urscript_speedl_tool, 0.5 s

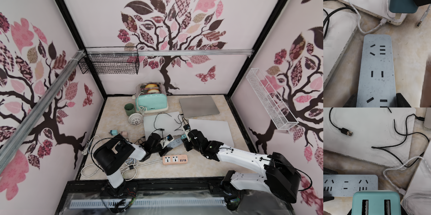R 150 773 381, -33 71 63, 89 0 46, 41. L 47 848 369, 72 59 37, 46 1 -89, 43. Camera 877, 0 77 64, 100 1 0

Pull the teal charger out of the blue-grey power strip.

speedl(in_tool([-0.004, 0.002, -0.003, 0.00, -0.03, 0.00]), a=5) # right
rq_move(255) # right
speedl(in_tool([0.004, 0.001, -0.001, 0.00, 0.00, 0.00]), a=5) # left
rq_move(255) # left
